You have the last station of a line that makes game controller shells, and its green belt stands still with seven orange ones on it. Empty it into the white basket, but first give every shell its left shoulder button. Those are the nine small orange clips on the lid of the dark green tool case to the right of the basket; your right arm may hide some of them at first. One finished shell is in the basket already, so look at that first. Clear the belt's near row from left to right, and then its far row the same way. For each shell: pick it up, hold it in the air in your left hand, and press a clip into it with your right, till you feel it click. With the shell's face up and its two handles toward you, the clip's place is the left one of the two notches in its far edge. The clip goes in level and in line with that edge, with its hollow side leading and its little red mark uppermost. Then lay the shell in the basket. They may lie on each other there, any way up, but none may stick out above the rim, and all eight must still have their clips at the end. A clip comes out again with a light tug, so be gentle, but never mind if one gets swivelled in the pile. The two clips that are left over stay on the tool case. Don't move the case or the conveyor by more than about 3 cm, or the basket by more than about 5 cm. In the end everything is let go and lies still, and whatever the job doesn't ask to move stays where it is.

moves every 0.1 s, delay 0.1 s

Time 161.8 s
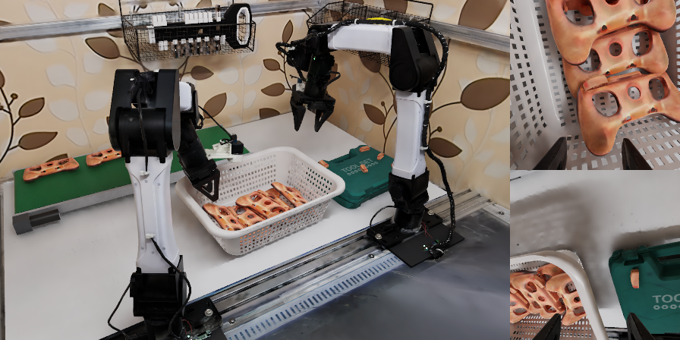C531 R529620496484598491595518527053 L468637445532595498539485409044

R522509493499479493500 L483455507509487497500
R521508492499479494500 L478461506508486497500
R521507493499479494500 L471473508507485496500
R521506493499479495500 L467482510507486495500
R521506494499480495500 L464487511508486495500
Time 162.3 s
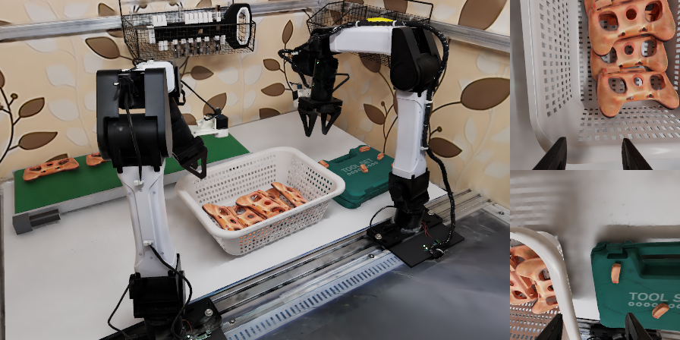C531 R536622495493599488588512546052 L460622447532594514553494416044

R522506493499479494500 L461490514510487496500
R522506493499479494500 L462491516511488496500
R521506493499479494500 L462493517512488496500
R521506493499479494500 L461497518513488496500
R522507493499479494500 L460500519514489496500
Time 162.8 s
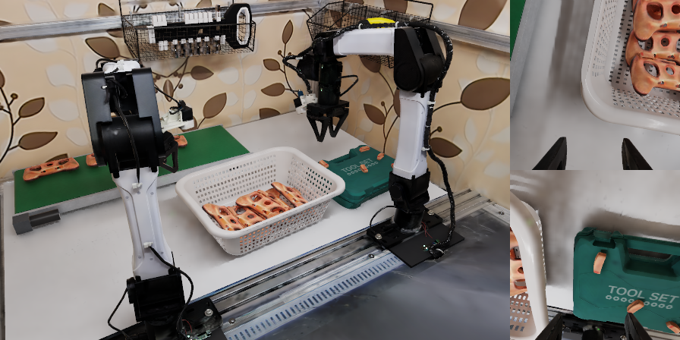C531 R543625493502599487576507565052 L442619449530591527570498429044

R522507493499479494500 L460501519514489496500
R522506494498479494500 L459501521514489497506
R521506495499479494500 L458502522514489497506
R521506495498480494500 L459505522513489497500
R521507494498480494500 L457509522513488496500
